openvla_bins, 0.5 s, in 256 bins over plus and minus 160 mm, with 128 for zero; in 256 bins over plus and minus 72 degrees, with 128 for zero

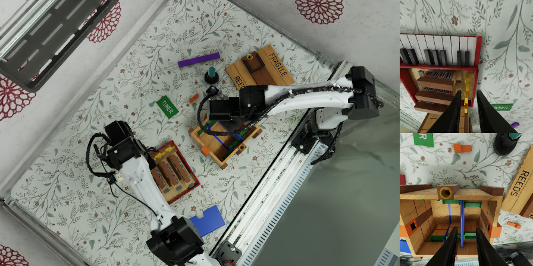R 100 -47 890, -10 8 99, 72 -68 13, 30. L -185 93 897, 0 19 98, -58 -80 15, 27. Camera 985, 0 -19 -98

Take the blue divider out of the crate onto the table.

125 133 134 128 128 127 82 128 128 128 128 128 128 76
